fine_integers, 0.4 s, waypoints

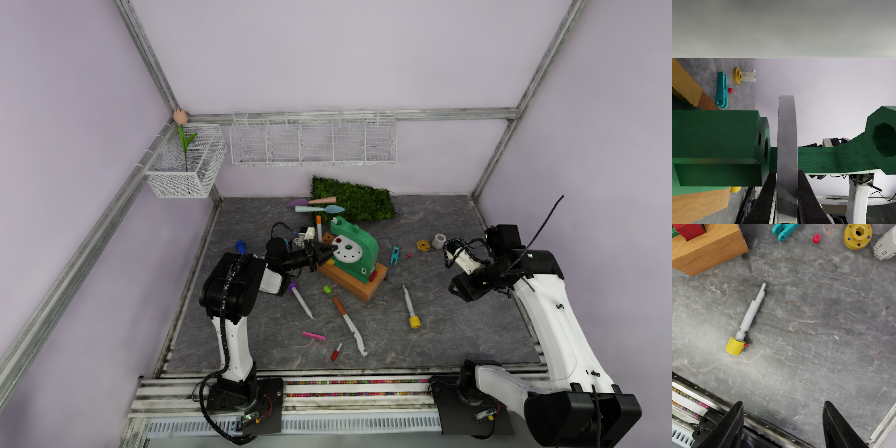R 222 -284 200, 30 18 -94, 50 -87 -1, 53. L 378 59 151, 28 -96 0, 1 1 100, 12. Camera -113 59 888, 63 -1 -78, -2 -100 0
22195,-28380,20029,-28991,-7767,-5125,5315,37779,5949,15091,15537,2261,2157,1198

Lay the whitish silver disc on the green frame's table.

22196,-28380,20031,-28992,-7770,-5120,5216,37735,5942,14511,15531,2250,2162,0
